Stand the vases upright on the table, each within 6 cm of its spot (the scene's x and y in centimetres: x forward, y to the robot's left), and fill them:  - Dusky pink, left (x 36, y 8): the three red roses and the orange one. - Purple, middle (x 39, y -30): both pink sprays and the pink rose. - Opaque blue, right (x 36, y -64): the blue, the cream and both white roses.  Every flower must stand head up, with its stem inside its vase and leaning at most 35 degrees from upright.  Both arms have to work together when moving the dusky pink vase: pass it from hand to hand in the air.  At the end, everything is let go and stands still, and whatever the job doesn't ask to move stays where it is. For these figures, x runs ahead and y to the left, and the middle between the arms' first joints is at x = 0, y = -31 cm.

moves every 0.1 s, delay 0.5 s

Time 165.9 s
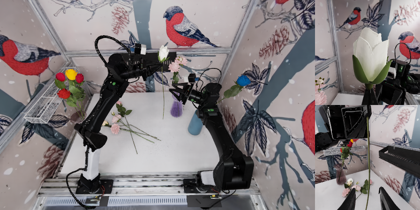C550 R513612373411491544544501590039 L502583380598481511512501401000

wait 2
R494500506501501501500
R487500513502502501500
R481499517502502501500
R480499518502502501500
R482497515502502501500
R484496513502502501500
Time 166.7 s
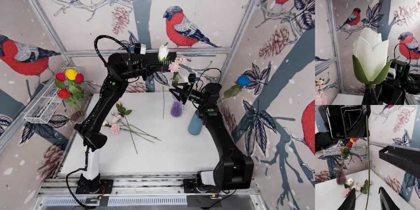C550 R513612373411491544544501590039 L502583380598481511512501401000

R485495510
R487495509
R492497506
R497499505
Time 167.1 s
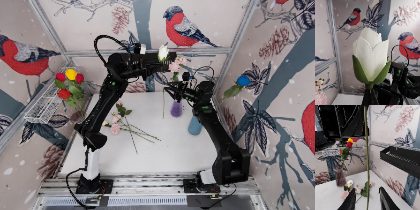C550 R506612377410491543543502590039 L502583379598481511512501401000

R501501504
R501501503
R501501503
R501501502
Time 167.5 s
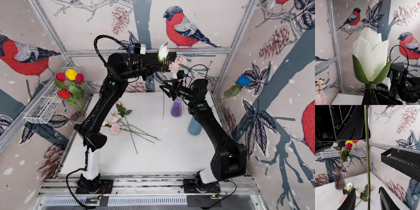C550 R501611380410490543543501590039 L502583379598481511512501401000

R500501502
hold
hold
hold
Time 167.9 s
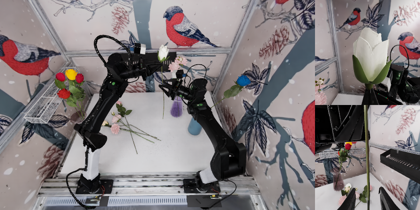C550 R500611380411489544544500590039 L502583379598481511512501401000

hold
hold
R500501499500499500491
R500501499500499500491
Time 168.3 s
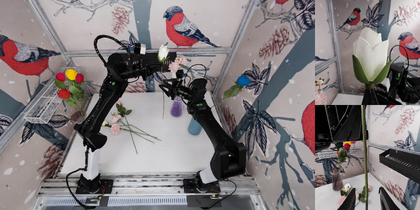C550 R500611381411489545545500589039 L502583379598481511512501401000

R500501499500499500494
hold
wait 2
R500500499500499500470
R500500499500499500470
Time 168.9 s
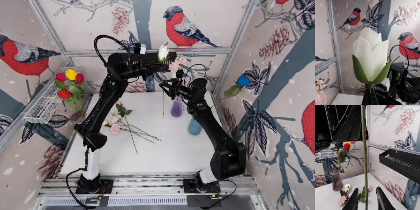C550 R500611381411489545545500589030 L502583379598481511512501401000

R500500500500499500488
hold
hold
hold
hold
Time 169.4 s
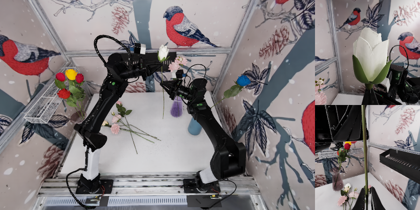C550 R500611381411489544544500590007 L502583380598481511512501401000

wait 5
L500500499500500500530
L499500499500500500530
R500501500499501500498 L498499497501501499521
R501501499499501500498 L498498496502501499500
R514494501498506499498 L487500495503502499500
R528487502496512499498 L476502494504503499500
R545482507496525498498 L464506492503503499500
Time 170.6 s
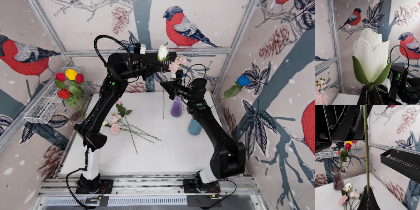C550 R500611381410490543543500590003 L502583380598481512512501401019

R558475510497536497498 L454504492504502499500
R562474509498542496498 L446506496505497499500
R562479510497544494498 L443509499506494499500
R565484509495545494498 L447521507506482500500
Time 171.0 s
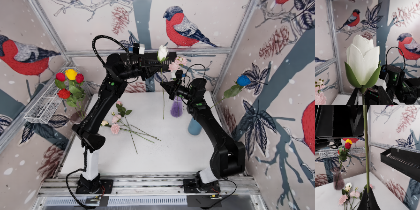C550 R501612382411491544544502590003 L501583378598481511511501401030

R567487508494546494498 L452531514505472502500
R570484504495546494498 L455537513504465504500
R572479499496547494498 L453536513505461506500
R573475495498547494498 L455535512504463507500
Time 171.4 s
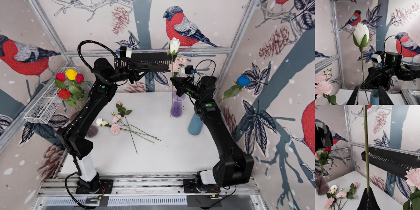C550 R515605385428494569569503573003 L486585377597481513513501401030

R573474492499546494498 L457534514503465508500
R571477492499545494498 L467532515501473507500
R569482494498545493498 L475532515499479506500
R563491497496542493498 L485527515498487505500
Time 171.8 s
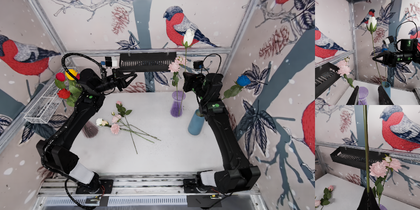C550 R532600388461501592592501539003 L470593375592482535536503407030

R559498499495540493498 L492522514497492504500
R545501498495530495498 L495516513497495503500
R535499497497523496498 L496515511497497502500
R522497495499514497498 L497514510498497502500
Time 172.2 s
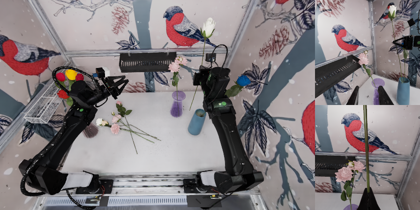C550 R552590387503501600600496497003 L459598373579483559561510421030

R514496494500509498498 L497513510498497502500
R509496494500505499498 L498512509498498502500
R507496495500504499498 L499509507
R506496495500503499498 L500508506
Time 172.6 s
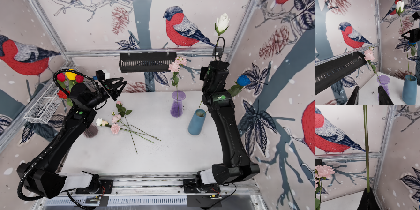C550 R566589389535503593593489465003 L456601374576485564565511425030

R505497496 L502508505
R504498497 L502507504
R503498497 L501504502
R502499498
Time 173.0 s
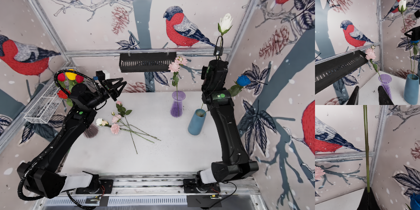C550 R569589389542504591590488459003 L455602375574486565567511426030

L501498499
L500498499
L500498499
hold
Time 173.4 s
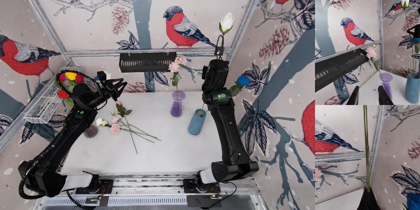C550 R570589388544504590589487457003 L455604376574488566567511427030

L500498499
L501498499
hold
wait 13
R499507500502500500498
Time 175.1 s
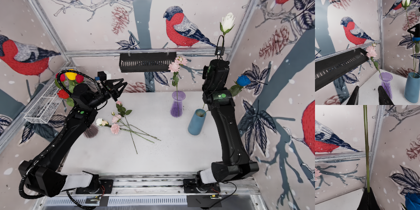C550 R570588388545504589589487456003 L455604376574488566567510427030

R498512500505500501498
R497521499505500501498
R496522498507500501498
R497525497508501501498
R497528495509501501498
R496532495509501501498
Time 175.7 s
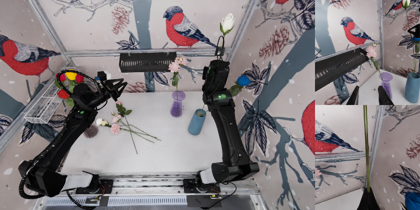C550 R570590387545504589589486456002 L455604376574488566567511427030

R495535496509500501498
R495537495509501501498
R495539494509501501498
R494540492509501501498
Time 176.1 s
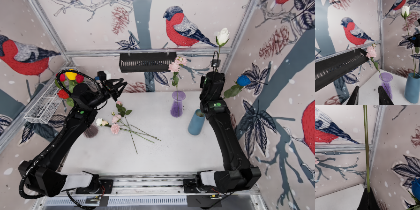C550 R570603386545505589589486456002 L455604376574488566567511427030

R493540491508501501498
R492535490508501501498
R491531490507501501498
R492526491505500501498
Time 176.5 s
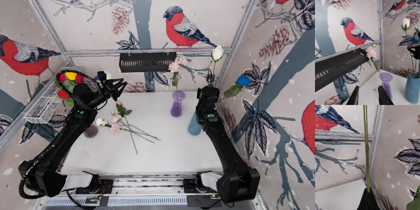C550 R570621385545504589589486456002 L455604376574488566567511427030

R493524492503500500498
R495511495504500501498
R497502497504500501498
R498495499504501501498
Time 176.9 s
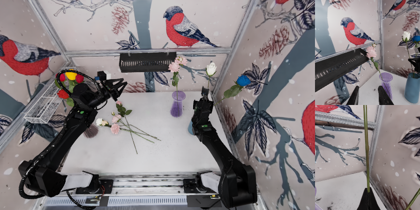C550 R568640382545505589589486456002 L455604376574488566567511427030

R498497499503501500498
R498498499
R497499499
R498500500
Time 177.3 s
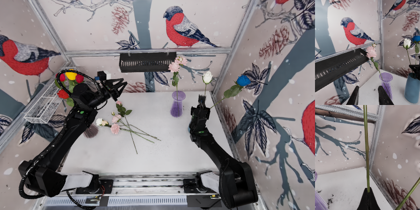C550 R566649379545505589589485457002 L455604376574488566567511427030

hold
hold
R500503501
R499503501
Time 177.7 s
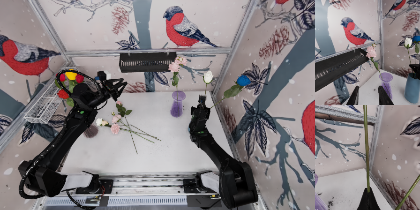C550 R566648379545503589589487456002 L455604376574488566567511427030

R499503501
R499503501
R500503501
R500503501
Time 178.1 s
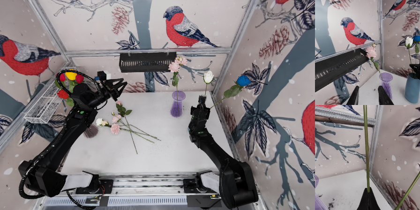C550 R566647379545501589588488455002 L455604376574488566567511427030

R500502501
hold
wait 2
R500501500499500500528 L495517493492496504500
R500501499499500500528 L490533485483493508500
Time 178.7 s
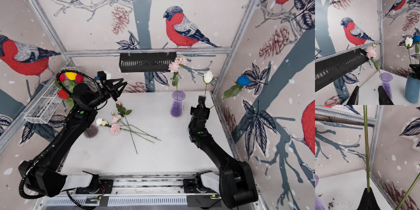C550 R566647379545502589588487455002 L455604376574488566567511427030

R500502498499500500520 L482546468476489513500
R501503497498501500500 L477553453473487516500
R497503485497502500500 L475557442472487518500
R493502473497504500500 L473562440470486520500
R487498459498504500500 L475562448472488519500
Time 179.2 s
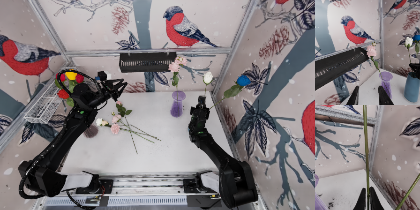C550 R566647379545502589588487455019 L455606376573491567568509427030

R487494451498505500500 L477558454474489518500
R481499455496502499500 L481545466480492514500
R475505462493499498500 L486531473486494511500
R460518480485492495500 L490515484493496506500
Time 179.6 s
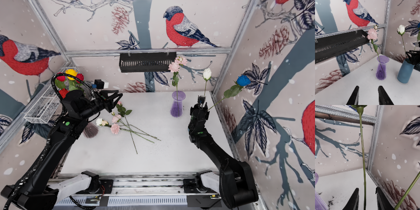C550 R564648378545503589588486455029 L449613361566513574574503433030

R447528494479486492500 L495504492498498503500
R439532505476481491500 L497501497
R434530510475479491500 L498499499
R433532510474478492496
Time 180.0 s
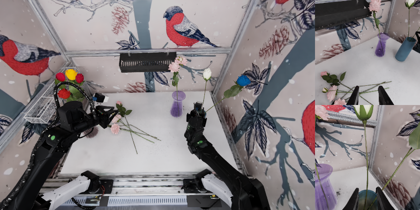C550 R556645365543502590590487458029 L444625346556538573579500439030

R431534509472478492500
R431536506471479493500
R431537504471479493500
R431538502471480493500
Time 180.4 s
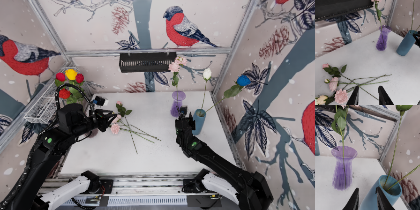C550 R537653363527517595594472478029 L443628344553543573581501441030

R432537500471481493500
R432536498471481494495
R432535497471481494495
R433534495470481495495
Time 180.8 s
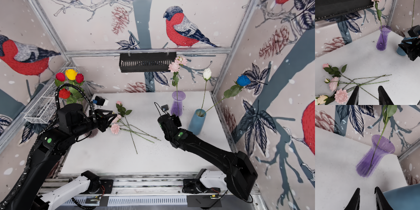C550 R514663367509541591592461508026 L443628344553544573581501441030

R433535493470480495500
R433534488470478495500
R433533484471476496500
R432531483473474499500
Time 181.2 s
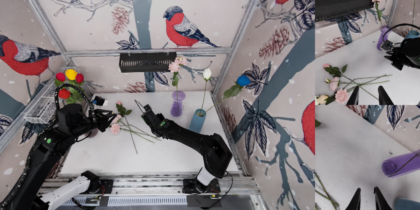C550 R491674371496564577584460537023 L443627344553543573581501441030

R432529483475473501500
R444533490481478502500
R455537495487482503500
R477538495490489500500
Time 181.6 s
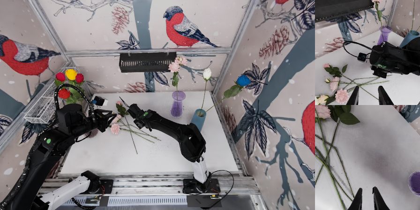C550 R467684373485581557574471561020 L442627343553543573581501441030

R487534498494494498500
R494518499496497499500
R498506499
R499498498
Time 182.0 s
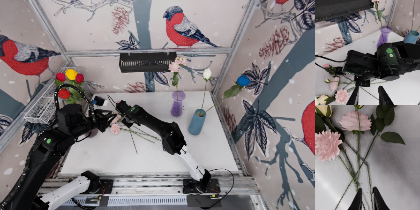C550 R444693374471588537559486580020 L443627343553543573581501441030

R500496498
R500496498
R500496498
R500496499
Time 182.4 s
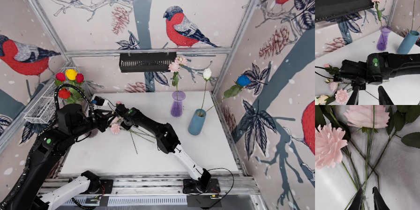C550 R439704374470591530554490584020 L443627343553543573581501441030

R501497499
hold
R503503499
R502503499
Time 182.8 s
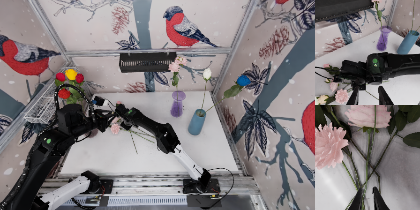C550 R439704374470591530553490584020 L443627343553543573581501441030

R502502500
R501502500
hold
hold
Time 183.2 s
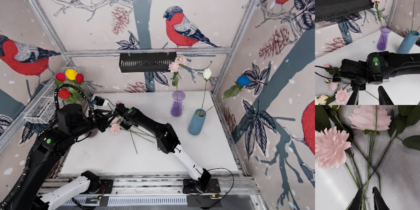C550 R438703374469590529553491584020 L443627343553543573581501441030

hold
hold
hold
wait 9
R497507503
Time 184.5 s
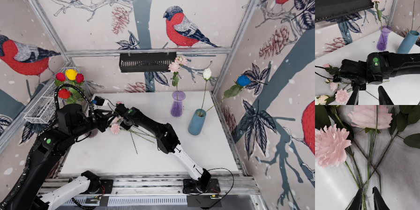C550 R439703373469591529553491585020 L443627343553543573581501441030

R495515506500501500500
R493521508
R491524509
R490518510
R489510511
R488505511502500503500
R489504510502500503500
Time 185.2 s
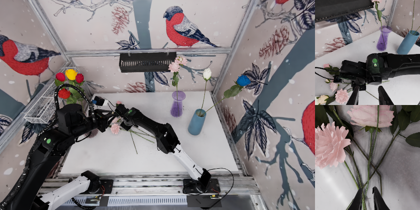C550 R439708374471592527552491585020 L443627343553543573581501441030

R493502507
R499502502
R500499502
R500499502
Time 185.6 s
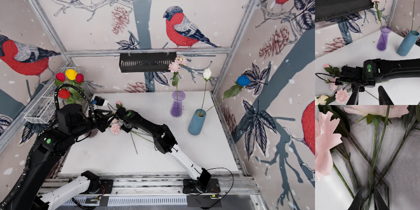C550 R437715375472592527552492585020 L443627343553543573581501441030

hold
R500499502
hold
hold
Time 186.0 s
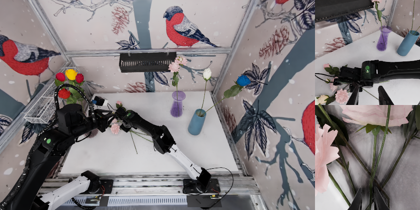C550 R435716376470591528553491585020 L443627343553543573581501441030

hold
hold
hold
hold
R499500500500500500480
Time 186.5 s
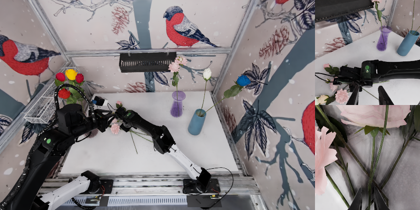C550 R435716377470591528553491584020 L443627343553543573581501441030

R499501500500500500480
R499501500500500500494
hold
R497499501501500501500
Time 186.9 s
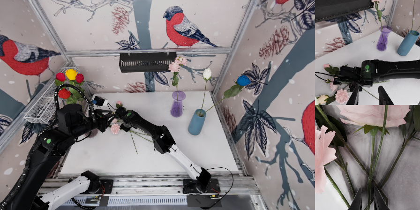C550 R435716377470591528553492584020 L443627343553543573581501441030

R494497502502500503500
R497491499501499507497
R500486496501499511497
R512485490498499512497
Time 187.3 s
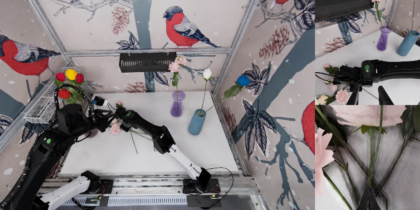C550 R435716377470591528553492584004 L443627343553543573581501441030

R520483487497499512497
R526483487497500511497
R530483488497500510497
R532483488498500510497
R535484488498500509498
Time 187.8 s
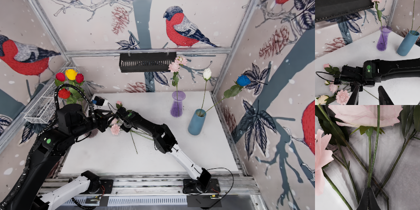C550 R436716376466590527553494585003 L443627343553543573581501441030

R538484487499500508498
R540485487500499508498
R543485486500499507498
R545486486500499506498
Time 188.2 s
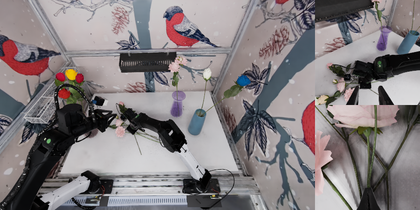C550 R446716371461589522553502585003 L443627343553543573581501441030

R548486486501499506498
R549486485502498505498
R552484484504498504498
R552483484505498504498
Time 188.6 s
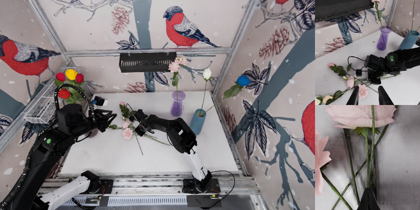C550 R461716366458589518554509584003 L443627343553543573581501441030

R553480484507498504498
R554478484508497504498
R554473485511497503498
R554471484512497503498
